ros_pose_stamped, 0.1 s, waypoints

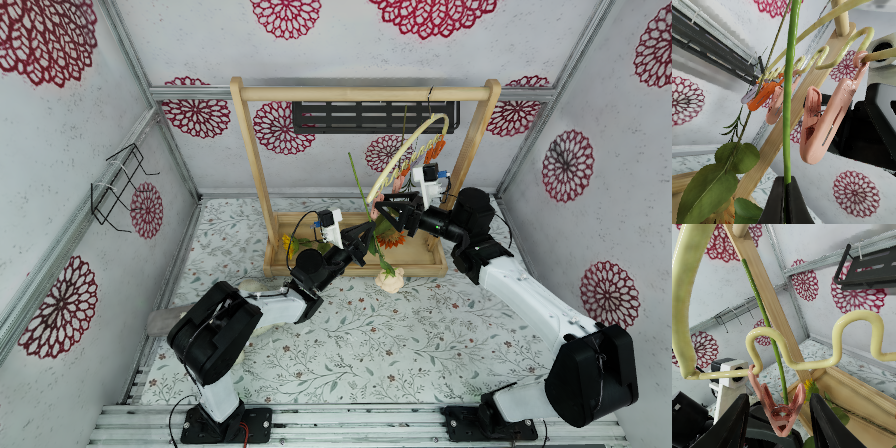R 376 -57 367, 48 88 -1, 81 -45 -38, 47. L 367 -29 295, 65 -71 27, -72 -46 51, 3. Camera -122 59 891, 64 -1 -77, -1 -100 0
right_pose: {position: {x: 0.3758, y: -0.0573, z: 0.3675}, orientation: {x: -0.670, y: -0.238, z: -0.523, w: 0.470}}
right_gripper: {position: 0.0466}
left_pose: {position: {x: 0.3674, y: -0.0293, z: 0.2946}, orientation: {x: 0.597, y: -0.082, z: 0.613, w: 0.512}}
left_gripper: {position: 0.0033}

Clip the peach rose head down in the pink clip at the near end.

right_pose: {position: {x: 0.3832, y: -0.0475, z: 0.3664}, orientation: {x: -0.670, y: -0.235, z: -0.525, w: 0.469}}
right_gripper: {position: 0.0467}
left_pose: {position: {x: 0.3670, y: -0.0312, z: 0.2934}, orientation: {x: 0.604, y: -0.076, z: 0.613, w: 0.503}}
left_gripper: {position: 0.0000}
